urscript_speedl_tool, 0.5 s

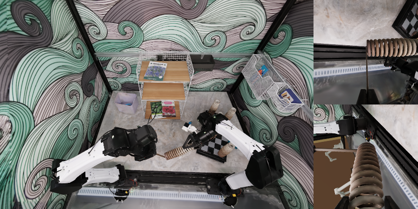R 142 689 241, -81 43 -39, 42 90 12, 43. L -27 624 192, 46 89 9, 87 -46 18, 2. Camera 897, -2 79 62, 100 2 0

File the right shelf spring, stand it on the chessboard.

speedl(in_tool([0.000, 0.001, -0.002, 0.00, 0.00, 0.00]), a=5) # right
rq_move(194) # right
speedl(in_tool([0.008, -0.001, 0.128, 0.10, 0.01, -0.01]), a=5) # left
rq_move(255) # left
